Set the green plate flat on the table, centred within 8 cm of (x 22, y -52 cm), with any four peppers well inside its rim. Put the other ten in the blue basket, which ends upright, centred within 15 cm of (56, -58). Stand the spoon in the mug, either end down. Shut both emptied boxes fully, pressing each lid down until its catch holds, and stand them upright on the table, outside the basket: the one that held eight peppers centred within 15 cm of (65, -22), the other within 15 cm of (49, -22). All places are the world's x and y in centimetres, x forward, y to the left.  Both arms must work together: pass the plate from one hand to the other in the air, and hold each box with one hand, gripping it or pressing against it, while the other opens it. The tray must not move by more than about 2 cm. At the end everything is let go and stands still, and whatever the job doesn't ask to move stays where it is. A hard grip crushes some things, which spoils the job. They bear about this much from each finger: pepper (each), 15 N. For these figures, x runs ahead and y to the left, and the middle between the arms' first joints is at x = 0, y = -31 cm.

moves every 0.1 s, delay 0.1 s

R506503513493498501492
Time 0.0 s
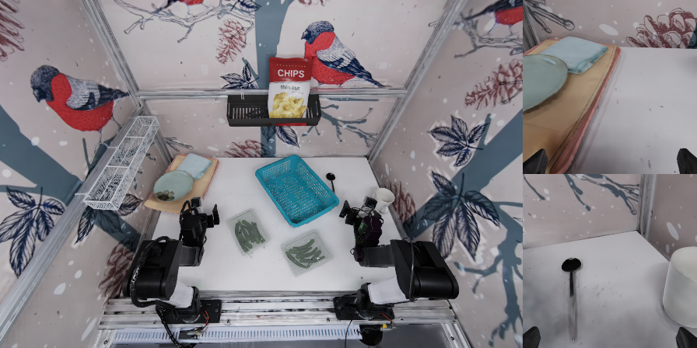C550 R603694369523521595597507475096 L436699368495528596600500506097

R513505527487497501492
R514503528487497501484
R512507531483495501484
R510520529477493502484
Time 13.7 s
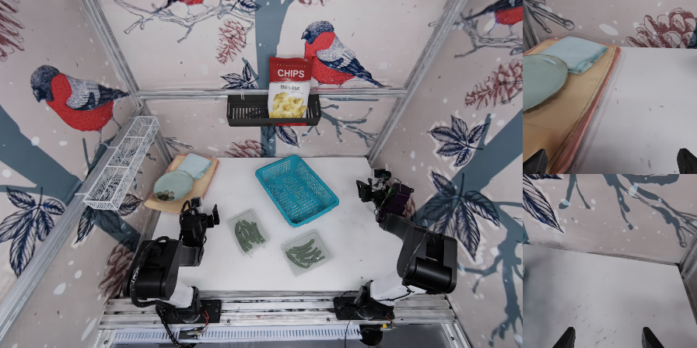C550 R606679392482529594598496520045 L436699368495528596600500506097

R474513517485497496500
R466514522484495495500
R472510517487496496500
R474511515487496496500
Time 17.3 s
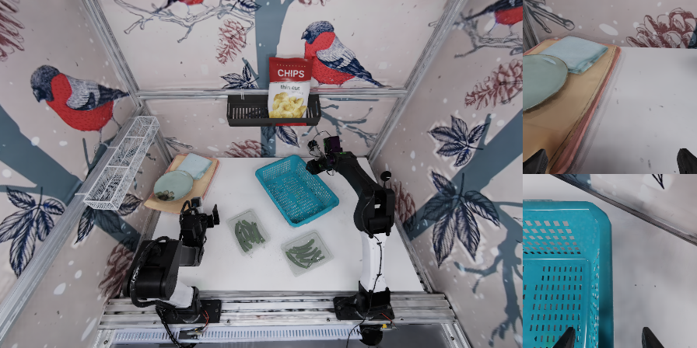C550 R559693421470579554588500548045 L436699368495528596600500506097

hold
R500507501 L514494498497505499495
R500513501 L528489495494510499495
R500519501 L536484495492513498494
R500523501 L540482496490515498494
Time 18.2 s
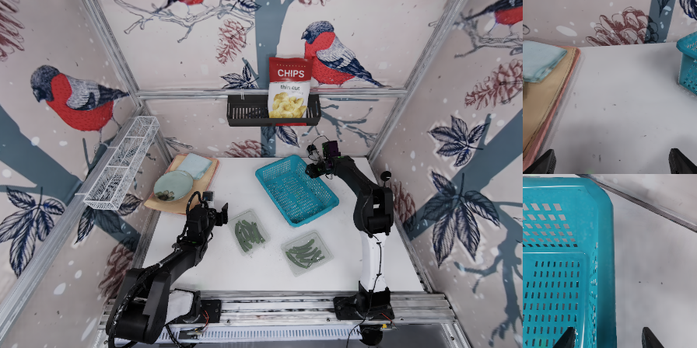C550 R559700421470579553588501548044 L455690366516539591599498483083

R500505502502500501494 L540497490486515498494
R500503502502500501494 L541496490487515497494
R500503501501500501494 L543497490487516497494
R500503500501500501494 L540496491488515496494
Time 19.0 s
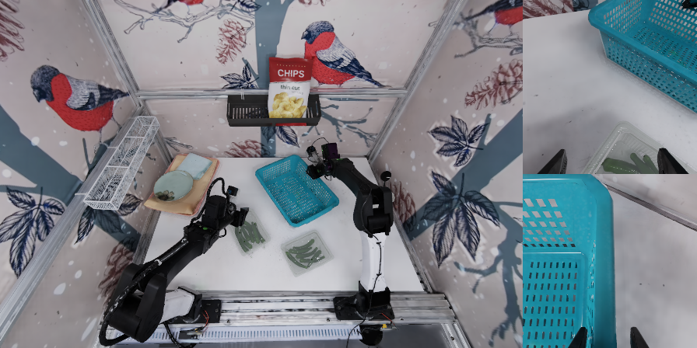C550 R559702421470578554587500548027 L479690362542556571589489456067

R500499501500500500494 L543498491488516496494
R500499501500500500494 L540498492489514496494
R500499501501500500494 L543498490489516496494
R501499501500501500494 L544498489488516496494
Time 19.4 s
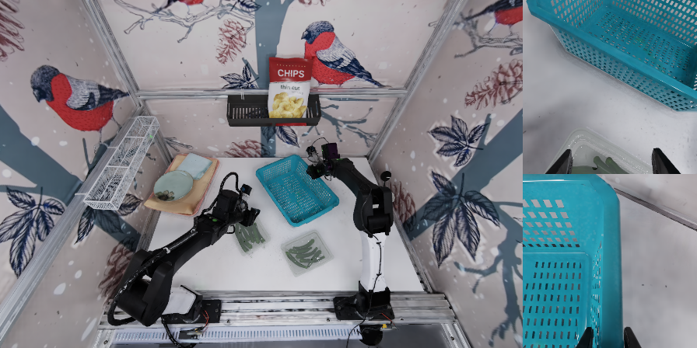C550 R558702421469578554587501549018 L493690359554562556580481443057

R501499501500500499494 L541497490489515496494
R501499501501500499495 L543498489488516496494
R501499501501500499495 L543500488487516497494
R501499501501500499507 L541501489488515497494
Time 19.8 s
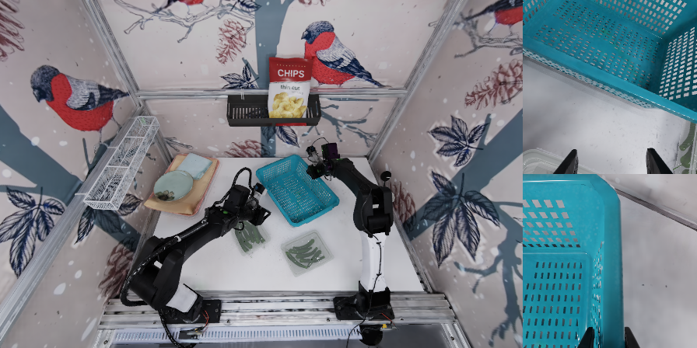C550 R558702421469578554587501549018 L506691358563566540570473434049

R513499503501504499500 L541506488488516497494
R526499506501507499500 L541510487488517497494
R532498507500508500500 L540512488489517497494
R541498508501510500500 L540514487489517497494
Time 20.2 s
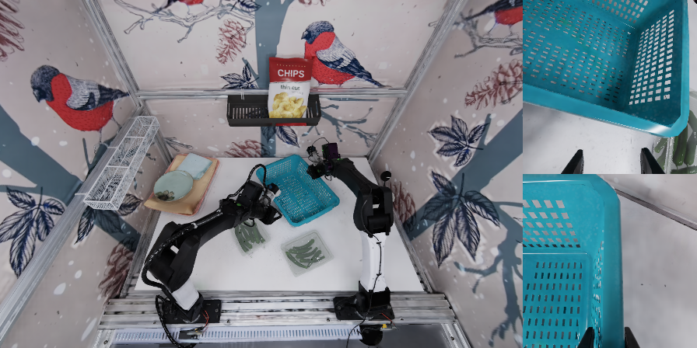C550 R561702422469578554588502547018 L519695356569568523559464428040

R544498509501511499500 L540515487489517496494
R542498509501511499500 L542517487489517496494
R541498509501511498500 L541520486490517496494
R541498509501512498500 L539522485490517497494
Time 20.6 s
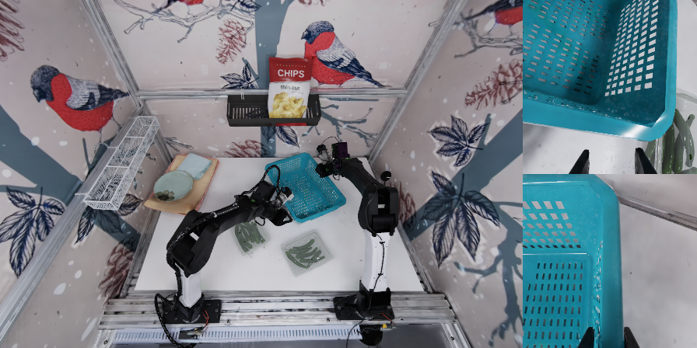C550 R572701424474578557592503538018 L531702354573569506548456424032

R542497510501512498500 L536522485490516496494
R547498510501513498500 L527525486493512497494
R552499511501514498500 L518529485495508497494
R544499508500512498500 L511523487497506497494
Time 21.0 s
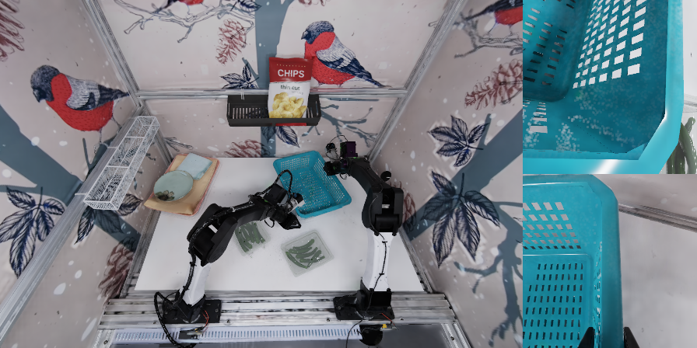C550 R584701426480578560596503528017 L540711350573568492539449423023

R545500508500513497500 L507513492498504497494
R546500507500514497500 L504506495498503498494
R539501505499512497500 L503504496498502498494
R545501505499513497500 L502504495498502498494
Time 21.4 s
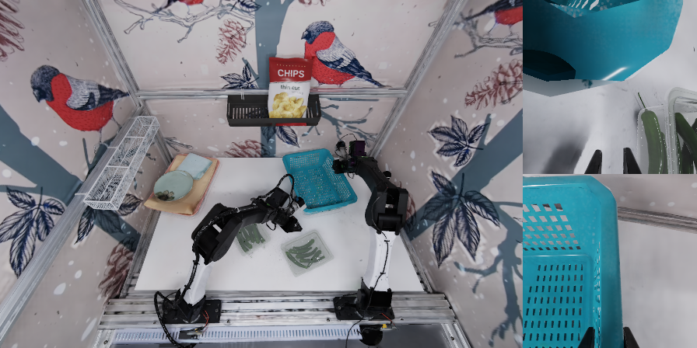C550 R594701429485577562598503519017 L541714349574567492537449422016

R550501505499515497500 L502504495498502499495
R544502504499513498500 L502505494497502499495
R547502503498514498500 L501504495497502499495
R549503503498515498500 L501504496498502500495
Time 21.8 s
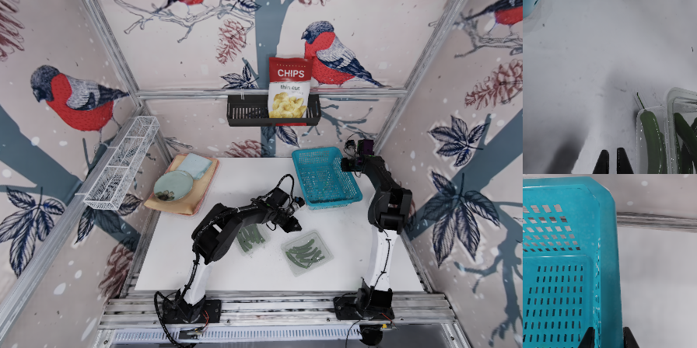C550 R605700431492577564600503508017 L541714349574566491536448422006

R541503502498513498500 L501501498
R530504499498510498527
R518504496497506498527
R508503497497503499515
